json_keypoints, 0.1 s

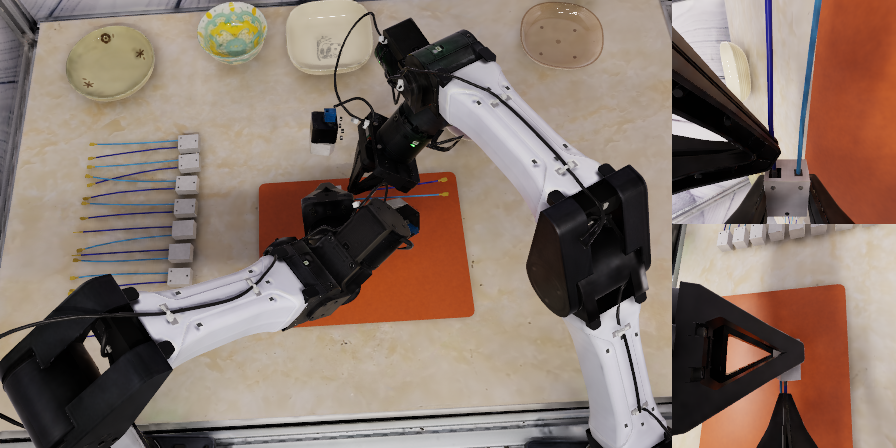R 360 15 105, -27 55 -79, 96 10 -25, 1. L 347 56 89, 82 9 -56, -56 -6 -83, 24. Camera 6 12 853, 37 4 -93, 1 -100 -4
{"right": {"points": [392.0, -51.8, 200.0, 350.2, 13.5, 107.8, 370.0, 15.5, 102.6]}, "left": {"points": [248.3, 44.4, 156.2, 334.4, 54.5, 70.3, 359.2, 56.9, 106.9]}}

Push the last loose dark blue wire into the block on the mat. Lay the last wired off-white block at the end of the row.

{"right": {"points": [391.2, -52.0, 200.0, 350.0, 12.4, 106.9, 369.2, 14.2, 101.8]}, "left": {"points": [248.0, 44.0, 155.7, 340.5, 56.6, 79.6, 351.7, 57.5, 96.1]}}
